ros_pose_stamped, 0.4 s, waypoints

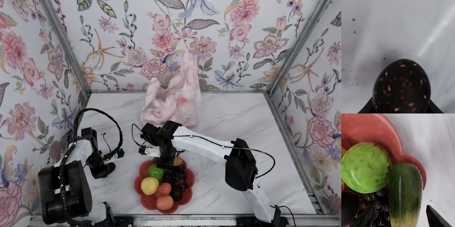R 242 72 89, 10 -1 -99, 98 -15 10, 73. L 214 362 34, 1 -2 -100, -86 -52 0, 49. Camera -135 59 868, 64 0 -77, 0 -100 0
right_pose: {position: {x: 0.2420, y: 0.0723, z: 0.0894}, orientation: {x: 0.756, y: 0.652, z: 0.037, w: 0.036}}
right_gripper: {position: 0.0726}
left_pose: {position: {x: 0.2136, y: 0.3624, z: 0.0340}, orientation: {x: 0.871, y: -0.491, z: 0.008, w: 0.006}}
left_gripper: {position: 0.0488}

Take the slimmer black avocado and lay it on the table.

right_pose: {position: {x: 0.2474, y: 0.0698, z: 0.0671}, orientation: {x: 0.756, y: 0.652, z: 0.034, w: 0.040}}
right_gripper: {position: 0.0730}
left_pose: {position: {x: 0.2116, y: 0.3608, z: 0.0276}, orientation: {x: 0.869, y: -0.495, z: 0.011, w: 0.008}}
left_gripper: {position: 0.0420}
